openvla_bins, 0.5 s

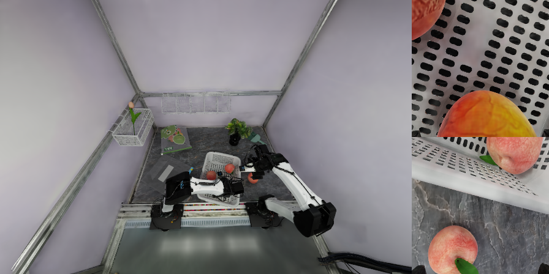R 299 221 774, -17 45 87, -10 -89 44, 90. L 112 365 789, 5 39 92, 99 -16 1, 90. Camera 884, 0 -64 -77

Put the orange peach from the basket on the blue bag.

128 128 128 127 129 128 255 128 128 128 128 128 128 147
